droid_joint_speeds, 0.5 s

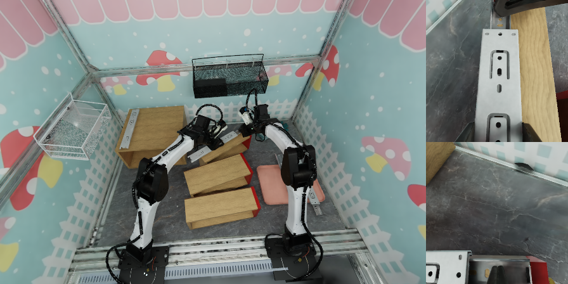R joints 7 124 106 -32 -26 -11, 555 -169 145, 54 48 -69, 51 -84 -19, 0. L joints -31 129 115 -34 19 20, 485 -46 141, 38 -60 -71, -85 -53 0, 41. Camera -104 2 863, 63 -2 -77, -6 -100 -3

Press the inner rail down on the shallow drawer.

[0.00, -0.02, -0.07, 0.05, 0.01, 0.01, 1.00, 0.00, -0.02, -0.03, 0.01, 0.01, 0.01, 1.00]
